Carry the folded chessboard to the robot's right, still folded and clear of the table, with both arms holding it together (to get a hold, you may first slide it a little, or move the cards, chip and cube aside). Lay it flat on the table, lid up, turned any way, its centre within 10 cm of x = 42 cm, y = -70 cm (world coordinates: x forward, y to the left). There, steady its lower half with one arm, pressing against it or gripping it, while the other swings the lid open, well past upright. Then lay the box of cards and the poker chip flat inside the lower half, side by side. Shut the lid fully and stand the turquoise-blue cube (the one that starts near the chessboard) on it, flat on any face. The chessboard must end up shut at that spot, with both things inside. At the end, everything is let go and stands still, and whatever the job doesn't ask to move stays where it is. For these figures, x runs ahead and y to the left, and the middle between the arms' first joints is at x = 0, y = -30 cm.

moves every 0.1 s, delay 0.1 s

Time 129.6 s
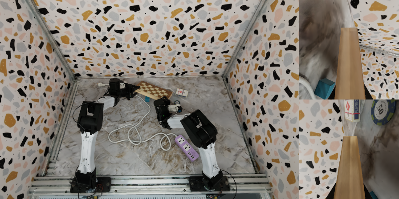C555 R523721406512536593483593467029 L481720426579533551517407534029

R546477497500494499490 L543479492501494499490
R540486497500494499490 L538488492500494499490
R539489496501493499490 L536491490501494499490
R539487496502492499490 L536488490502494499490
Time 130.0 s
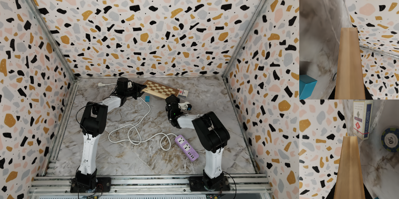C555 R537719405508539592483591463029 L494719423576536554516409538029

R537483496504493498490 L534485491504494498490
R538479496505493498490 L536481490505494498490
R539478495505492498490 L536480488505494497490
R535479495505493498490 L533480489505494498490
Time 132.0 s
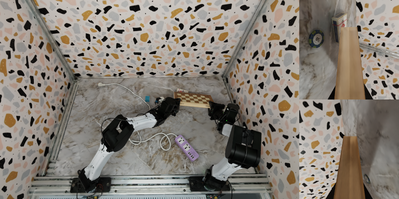C555 R593716388479540589493591458029 L546714392557538573506409542029

R536496476500496497490 L535502475501496497490
R532495479500496497490 L531500479501496497490
R530499481501496497490 L529505480502495497490
R526504484501497497490 L524509483502495498490
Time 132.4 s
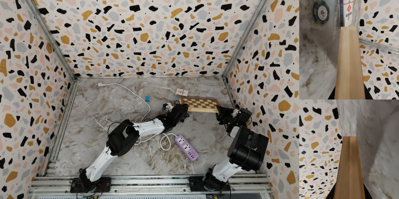C555 R602717382475541588495590457029 L555715383554539574505410543029

R521506487501497497490 L520512487502496498490
R515512491501498498490 L514517492501497498490
R511512495501498498490 L510518497502497498490
R509511498502499497490 L508517500502498498490
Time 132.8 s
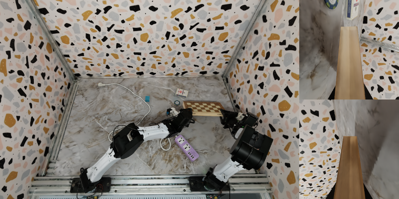C555 R606722378473542587496589455029 L559720379553540575504411545029

R509508498502500497490 L508514501503498498490
R509503499503500497490 L507509502504499498490
R508501499504501497490 L507507502505499498490
R507502499504501497490 L506508503505499498490
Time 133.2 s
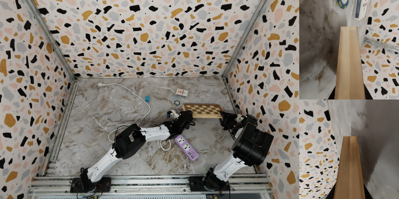C555 R607726378472543586496589454029 L560724378552541575504411545029

R507503499503501497490 L506509503504499498490
R507504498503501497490 L505510503504499498490
R506503498503501497490 L505509503504499498490
R506502498503501497490 L505508502504499498490
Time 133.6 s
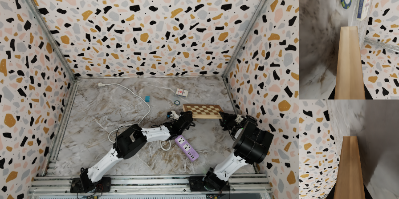C555 R607727378472542586496589455029 L560726378552540576503410544029

R506501497502501497490 L504507502503500498490
R505501497502501497490 L504506502503500498490
R505501496502501498490 L504506502502500498490
R505501496501501498490 L504506502502500498490
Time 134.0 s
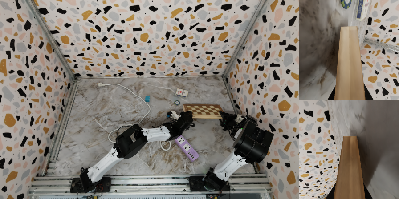C555 R607727378472541587496590456029 L561726378552539576503410544029

R505500497501501497490 L504506502
R503500498 L503505502
L501503502
L500501501
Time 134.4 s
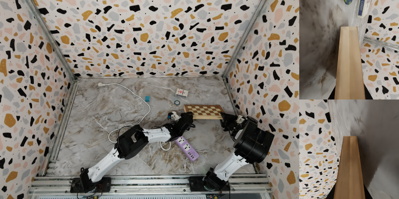C555 R609728377474541587498590457029 L562727378553537576502410543029

L500501501
hold
hold
R498499501 L499500501
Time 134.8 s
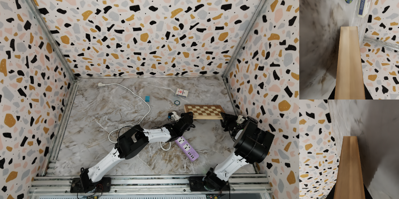C555 R609728377474541587498590457029 L562727378554537576501410543029

R498499501 L498500501
L498500501
L498500501
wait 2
L499500501501499501522
L499500501501499501522
L499500501501499501519
L499508498
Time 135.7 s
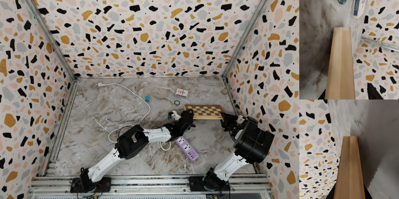C555 R609728377474541587499590457029 L562725379553534578501408540050

L499508498
L499508498
L491507498
L484506498
L480506497
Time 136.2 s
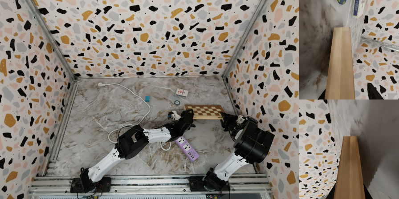C555 R609728377474541587499590457029 L561727378553535578501408540050

L479498499
L486485501
L488486500500503500500
L490487498500505502500
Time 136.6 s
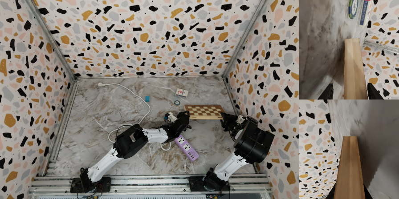C555 R609728377474541587499590457029 L556729379551536578502409541050

L490489496500507503500
L491488496500508504500
L491487496501508503500
L494487495500508502500
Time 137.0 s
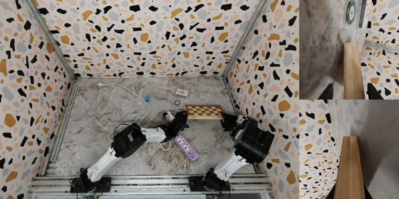C555 R609728377474541587499590457029 L553729379552537577507408539050

L496489495500506501500
L499490495499505500500
L499491495499504500500
L499491495498504500500
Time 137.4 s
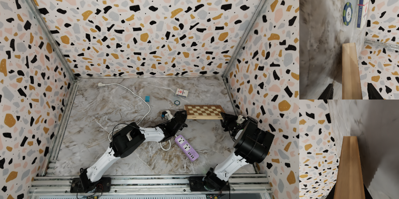C555 R609728377474541587499590457029 L552729379553537576509408538050

L499491495498504500500
L499492496499503500500
L498497498
L498504498
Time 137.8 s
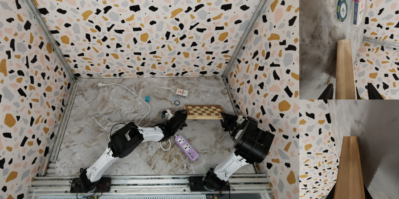C555 R609728377474541587499590457029 L553724378556536575508408538050

L498507499
L498506499
L499504500
L499503500
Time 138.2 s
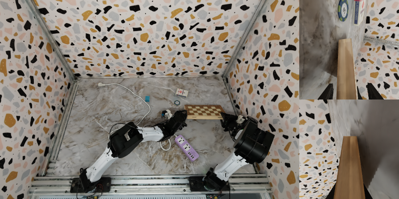C555 R609728377474541587499590457029 L552726378556537574510408539050

L499502500
hold
R499502500498499497540 L499501499501503503460
R498505499495497493540 L499500499502506506460
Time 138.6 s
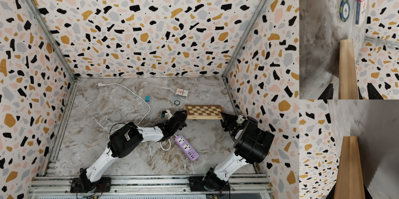C555 R609728377474542587498590456035 L552726377556538574511409539031

R497507499493495489540 L499499498503509508469
R496505500494493484514 L499497497504510508490
R499502495496493484508 L501493496505512508500
R502501489498494486500 L502492495505512508500
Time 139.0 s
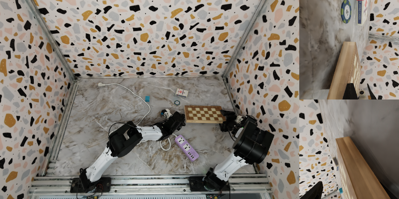C555 R608731377475551582504585448079 L551728377558541570522409536000

R506497480500495490500 L502493495505512509500
R508493475502495491500 L501494495505512509500
R507486479501489488500 L501495495504513510500
R498481486500481486500 L501496495504513510500
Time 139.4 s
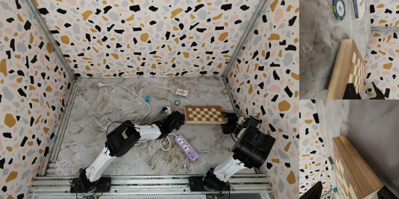C555 R612729370478555580510583445079 L551727376562544565534410529000

R492479494499475484500 L501495495504513510500
R490480496497472484500 L501494495505512509500
R487490494495472485500 L502492495505512509500
R485497494494471486500 L503491495505512508500
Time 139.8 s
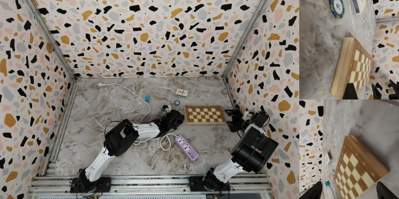C555 R614719372473560575534579449079 L550728375564549559546414522000

R484506496493471486500 L502491496505512508500
R485514499491472486500 L503489497505513508500
R487519500491473486500 L503487498506513508500
R490520501491473486500 L505485498506513507500
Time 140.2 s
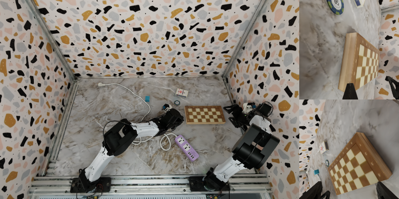C555 R612716375465568565557570457079 L548730374565555553557419514000

R492521503492473485500 L505483499506512507500
R493521505492473485500 L506483498506512507500
R492522505492473485500 L505484498506512507500
R493522505491473485500 L504485498506513507500
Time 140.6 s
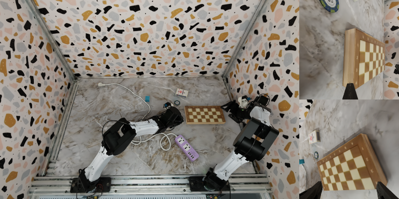C555 R612717379463577553575558468079 L548730373566559547565424504000

R494522504491473485500 L504486499506513507500
R494523504491473485500 L504485499506512507500
R494523503491473485500 L504485499506512507500
R495524503491473486500 L504487498506512507500
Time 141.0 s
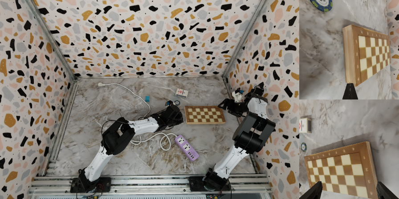C555 R611719384466585541589543484079 L548729372565563543572431493000

R496523503491474486500 L504489498505512507500
R497522502491476487500 L504490499505511507500
R496521499491479490500 L505491499504509505500
R496521497491482493500 L506496499503507504500
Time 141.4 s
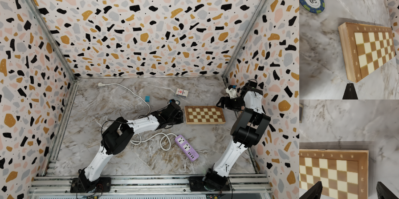C555 R611721389472591531596529501079 L548727371564566539575437483000

R496521496492484494500 L506502499502506503500
R496521496492485495500 L508505500502505503500
R496520497492485495500 L509508500502504502500
R496519498493486496500 L509511500501504502500
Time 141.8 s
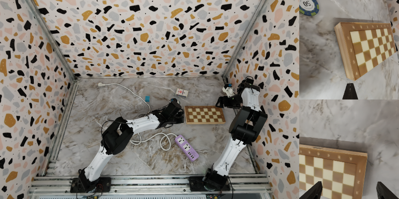C555 R611722390476594525597522511079 L549726371564567537576439478000

R496518496494489498500 L508514499500503502500
R496518493494492500500 L507515499499502502500
R496517492495493501500 L506514499
R496517494495494501500 L507513499
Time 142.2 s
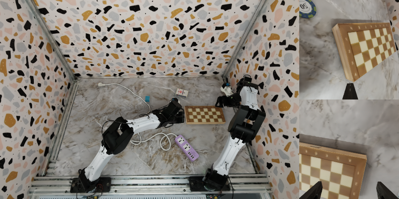C555 R611722391478595523597519515079 L549726371564567537576440476000

R495517494495494501500 L507512499
R495517494495495501500 L505511499
R496514495496496502500 L502507499
R497509496498497501500 L502501499
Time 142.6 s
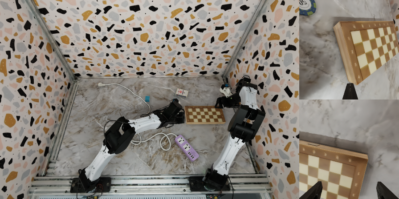C555 R611725390477595519597520517079 L550730372563569536577441477000

R498504497 L502498500
R498501498 L502498500
R498501499
hold
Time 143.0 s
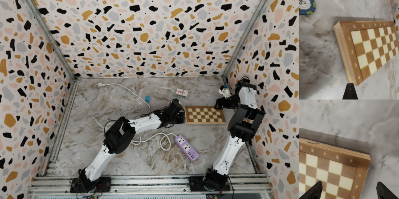C555 R610727389477596518596520519079 L550729372564568536577441476000

hold
hold
hold
R500498501
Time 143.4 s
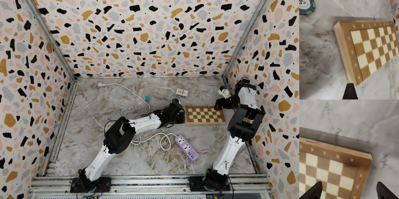C555 R610727389476596517596520519079 L550729372564568536577441476000

R500498501
R500498501
R500497502
R500497502
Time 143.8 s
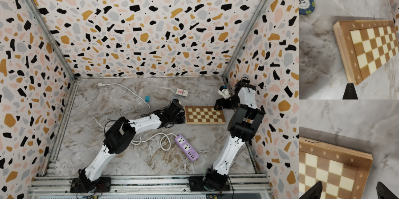C555 R610727389476596517596520519079 L550729372564568536577441476000

R500497501
R500497501
R499502502500499500500 L503507499500499500500
R498506503 L506512498500498500500
R499508503500498500500 L507513498
R498511503 L506511499
